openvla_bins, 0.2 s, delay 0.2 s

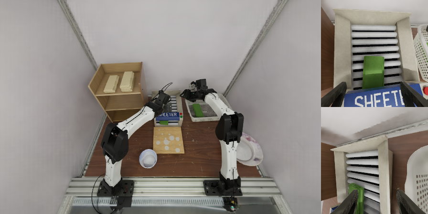R 192 -84 885, -50 2 87, 82 32 47, 57. L 18 -2 808, 15 -8 98, 99 0 -15, 89. Camera 795, -1 -64 -77

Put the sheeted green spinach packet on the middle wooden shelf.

149 137 125 122 146 112 255 128 145 113 134 123 126 255
